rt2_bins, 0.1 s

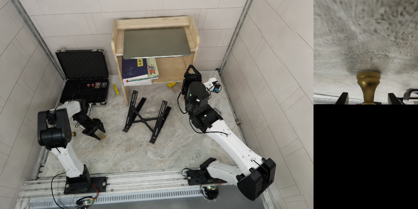R 350 -219 412, 99 -13 2, -2 -1 100, 51. L 259 254 33, -25 -44 -86, 86 -51 1, 43. Camera -182 -38 956, 56 -4 -83, -7 -100 0

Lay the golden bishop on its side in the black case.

0 128 128 128 128 128 128 114 128 128 128 128 128 128 153
